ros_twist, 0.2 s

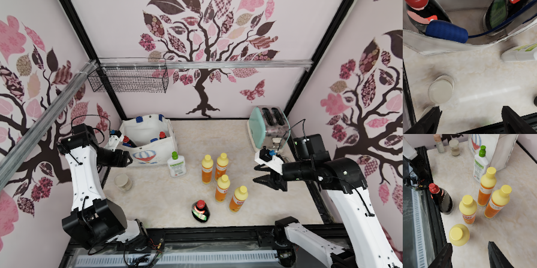R 149 -158 323, 25 72 -65, 94 -34 -1, 44. L 268 382 236, 34 -20 -92, -15 -98 16, 70. Camera -107 49 856, 64 -2 -76, -3 -100 0

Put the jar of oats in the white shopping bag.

right_twist: {linear: {x: 0.000, y: 0.000, z: 0.000}, angular: {x: 0.00, y: 0.00, z: 0.00}}
right_gripper: {position: 0.045}
left_twist: {linear: {x: -0.054, y: 0.051, z: -0.081}, angular: {x: 0.06, y: 0.24, z: 0.42}}
left_gripper: {position: 0.077}
